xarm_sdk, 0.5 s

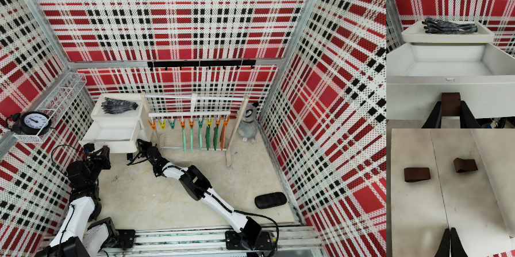R 486 270 88, 75 66 7, 8 -20 98, 0. L 326 366 222, 99 -2 -13, -1 -100 1, 20. Camera -122 -62 885, 67 1 -75, 1 -100 0
right.set_servo_cartesian([486.2, 270.1, 87.9, 85.9, -11.6, 132.5])
right.set_gripper_position(0)
left.set_servo_cartesian([326.4, 366.0, 221.6, 175.7, -82.3, 3.4])
left.set_gripper_position(186)

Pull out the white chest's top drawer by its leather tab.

right.set_servo_cartesian([491.0, 265.4, 89.7, 85.4, -11.7, 131.7])
left.set_servo_cartesian([321.9, 365.1, 204.8, 177.1, -79.4, 1.2])
left.set_gripper_position(377)
